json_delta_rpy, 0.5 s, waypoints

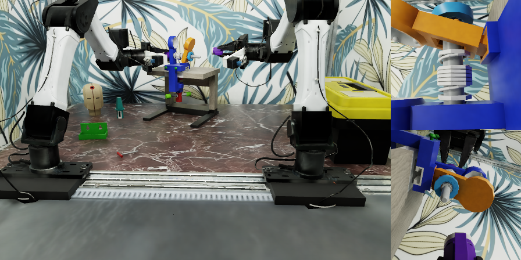R 454 -118 261, 39 92 -2, -24 12 96, 24. L 520 78 240, 50 -87 2, 3 -1 -100, 26. Camera -658 -73 354, 95 4 -32, 4 -100 0

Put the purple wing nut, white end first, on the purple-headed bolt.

{"right": {"position": {"x": -5.1, "y": 20.7, "z": -7.3}, "rotation": {"roll": 0.3, "pitch": -4.0, "yaw": -0.9}, "grip": 0.00}, "left": {"position": {"x": -2.5, "y": -6.2, "z": 0.2}, "rotation": {"roll": 0.2, "pitch": 1.6, "yaw": -0.8}, "grip": 0.16}}
